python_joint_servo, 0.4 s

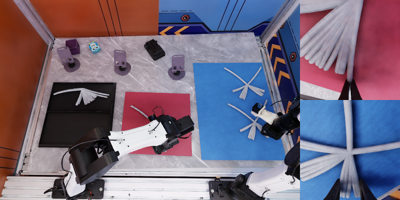R joints -37 102 59 -47 -3 -78, 240 -473 19, 4 6 -100, 66 -75 -2, 31. L joints -62 120 83 -56 0 -88, 173 -28 20, -2 2 -100, 44 -90 -2, 4. Camera 18 4 863, 40 3 -92, 1 -100 -2
right.servo_j([-0.654, 1.784, 1.023, -0.826, -0.045, -1.364])
right.gripper.move(0.031)
left.servo_j([-1.083, 2.086, 1.456, -0.969, 0.003, -1.544])
left.gripper.move(0.004)

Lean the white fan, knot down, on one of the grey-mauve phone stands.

right.servo_j([-0.480, 1.568, 1.020, -1.003, -0.058, -1.183])
right.gripper.move(0.000)
left.servo_j([-1.009, 1.944, 1.527, -1.191, -0.064, -1.361])
left.gripper.move(0.000)
